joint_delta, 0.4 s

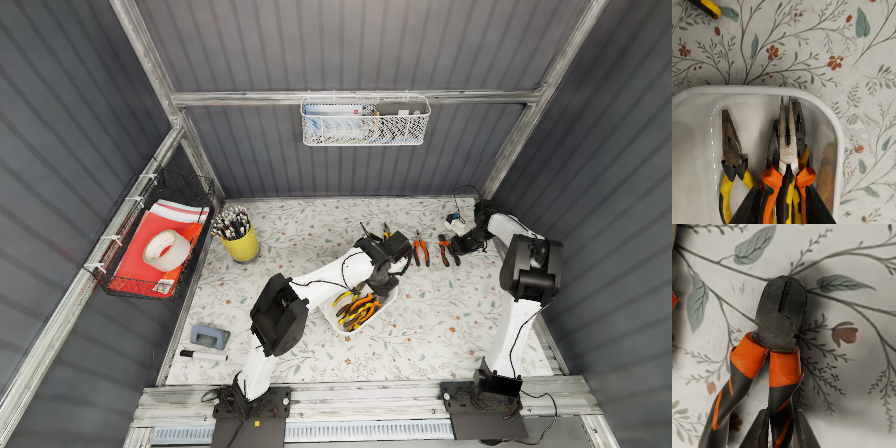R joints -13 128 97 -50 -14 -32, 456 -365 22, 19 21 -96, 35 -93 -14, 14. L joints -52 118 102 -59 -2 -1, 282 -58 118, 18 -19 -96, -78 -62 -2, 26. Camera -89 76 884, 62 -1 -78, -2 -100 -1

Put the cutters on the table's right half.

R494505488490466503514 L496511511479510498501
